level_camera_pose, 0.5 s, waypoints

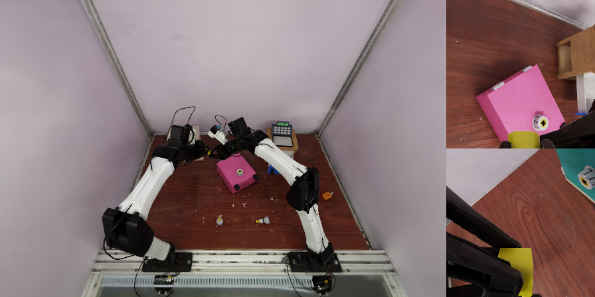R -64 640 501, -84 55 5, 37 49 79, 4. L -92 613 508, 46 65 61, 83 -56 -4, 21. Camera 873, -1 77 64, 100 2 0
R484660375416555505537549579004 L477653377546565561583444496021

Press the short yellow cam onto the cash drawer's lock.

R484661375417555505537549579000 L477653377546564561583445496036
